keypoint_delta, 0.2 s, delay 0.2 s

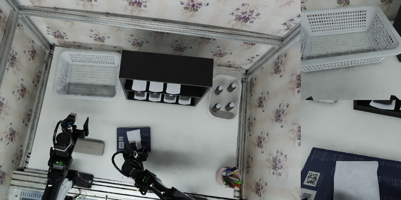R -73 1419 90, -18 49 85, 98 -1 21, 78. L -328 1286 208, 18 42 89, 98 0 -20, 75. Camera 1481, 1 97 23, 100 -1 0

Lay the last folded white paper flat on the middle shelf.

R502516494496494502505496502 L500500500496500501505500499
